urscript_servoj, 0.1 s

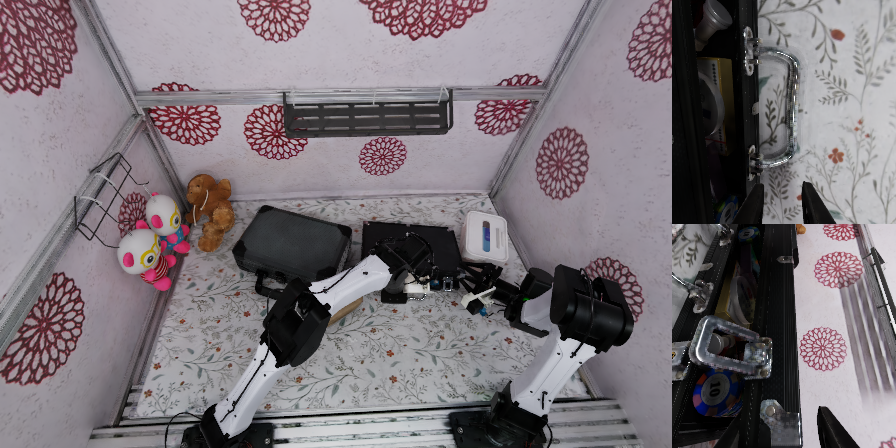R joints -28 114 33 56 -74 -104, 372 -319 87, 67 73 -11, 19 -2 98, 46. L joints -53 136 118 -52 -3 46, 334 -122 63, 25 -23 -94, -95 12 -29, 28. Camera -95 71 868, 65 -3 -76, -5 -100 0
servoj([-0.4923, 1.9878, 0.5805, 0.9730, -1.2900, -1.8234]) # right
rq_move(130) # right
servoj([-0.9206, 2.3791, 2.0514, -0.9091, -0.0532, 0.8074]) # left
rq_move(179) # left

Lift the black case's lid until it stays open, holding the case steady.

rq_move(127) # right
servoj([-0.9340, 2.4062, 2.0667, -0.8971, -0.0113, 0.8329]) # left
rq_move(185) # left
